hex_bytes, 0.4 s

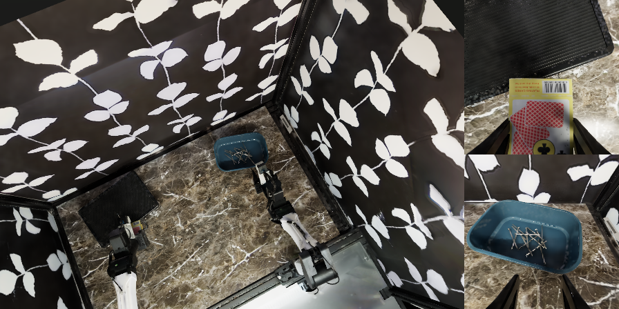R 126 1293 265, -33 50 80, 91 -4 41, 43. L -389 1302 -5, -14 90 42, 95 0 31, 66. Camera 1415, 1 97 25, 100 -1 0

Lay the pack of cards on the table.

8E091F8D77E36B78F88ED5F07BE6EC7F28157F7697
